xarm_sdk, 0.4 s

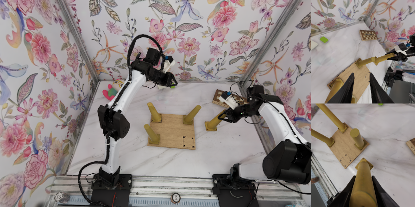R 283 -266 186, 30 49 -82, 62 -75 -23, 35. L 418 -8 299, 24 -73 -64, -63 -62 47, 34. Camera -148 75 858, 61 1 -79, 0 -100 -1
right.set_servo_cartesian([283.0, -266.1, 186.1, -164.6, -31.9, 31.3])
right.set_gripper_position(316)
left.set_servo_cartesian([418.2, -8.1, 299.2, 143.9, -37.3, -21.8])
left.set_gripper_position(309)

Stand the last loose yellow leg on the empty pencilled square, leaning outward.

right.set_servo_cartesian([252.9, -219.5, 191.8, -164.4, -32.4, 23.2])
right.set_gripper_position(248)
left.set_servo_cartesian([418.2, -7.8, 299.5, 144.0, -37.4, -21.9])
left.set_gripper_position(303)
